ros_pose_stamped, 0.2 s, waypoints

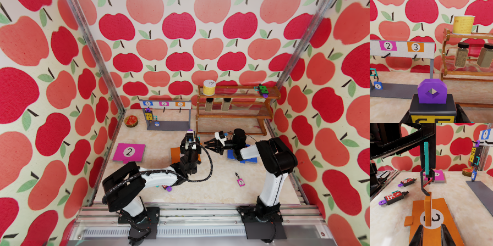R 327 -51 140, 2 100 -5, 100 -2 -2, 22. L 320 43 242, 100 -4 -1, -4 -100 6, 44. Camera -131 77 889, 64 0 -77, -1 -100 0
right_pose: {position: {x: 0.3271, y: -0.0513, z: 0.1405}, orientation: {x: -0.522, y: -0.504, z: -0.488, w: 0.485}}
right_gripper: {position: 0.0218}
left_pose: {position: {x: 0.3202, y: 0.0433, z: 0.2415}, orientation: {x: 0.712, y: 0.009, z: 0.701, w: 0.035}}
left_gripper: {position: 0.0442}

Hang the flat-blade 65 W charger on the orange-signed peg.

right_pose: {position: {x: 0.3217, y: -0.0613, z: 0.1480}, orientation: {x: -0.512, y: -0.512, z: -0.489, w: 0.487}}
right_gripper: {position: 0.0223}
left_gripper: {position: 0.0000}
